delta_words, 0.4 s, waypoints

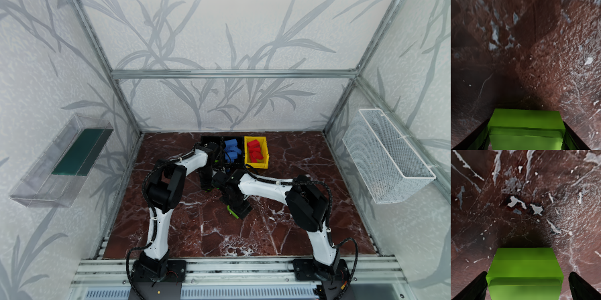R 43 846 353, 1 100 -1, 71 -2 -70, 81. L -87 864 493, 0 100 1, 19 1 -98, 68. Camera 884, 0 77 64, 100 0 0

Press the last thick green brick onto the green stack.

R right 12 up 57 away 12 tipaway 6 ccw 10 tipleft 3 close 6 L left 2 up 4 near 5 tipnear 1 ccw 1 close 46
